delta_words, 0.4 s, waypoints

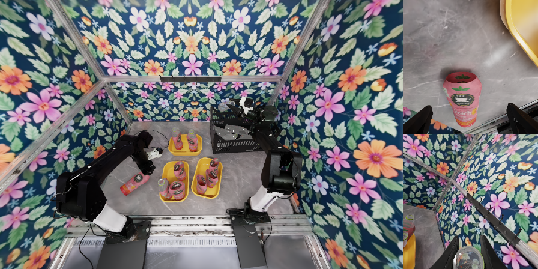R 144 392 526, -87 -20 46, 49 -54 69, 27. L -324 684 312, -10 99 -3, 69 4 -72, 87. Camera 803, 0 78 63, 100 0 0

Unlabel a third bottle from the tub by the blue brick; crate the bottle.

R right 5 down 17 away 13 tipnear 3 cw 2 tipleft 1 close 27 L left 13 down 16 near 6 tipnear 6 tipleft 9 open 1
